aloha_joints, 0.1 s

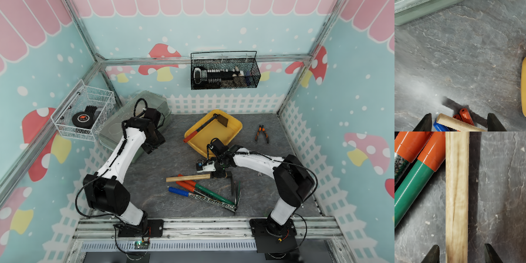R joints 41 100 65 -39 -16 -54, 246 -32 60, 2 36 -93, 99 10 6, 41. L joints -13 90 89 -73 -7 -52, 325 250 202, 26 5 -96, 64 -76 13, 53. Camera -122 42 882, 62 0 -78, -1 -100 0
[-0.230, 1.577, 1.550, -1.282, -0.118, -0.913, 0.56, 0.721, 1.748, 1.130, -0.685, -0.271, -0.936, 0.43]

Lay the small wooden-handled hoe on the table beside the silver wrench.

[-0.230, 1.577, 1.550, -1.282, -0.118, -0.913, 0.56, 0.723, 1.833, 1.137, -0.684, -0.268, -0.927, 0.44]
